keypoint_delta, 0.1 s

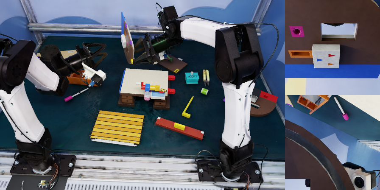R -33 501 654, -87 48 -6, 27 38 -89, 41. L -149 478 663, 85 -12 51, -9 93 37, 56. Camera 686, 0 74 68, 100 0 0

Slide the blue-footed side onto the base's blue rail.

R500502501513518463490487536 L522492515502503498502503498
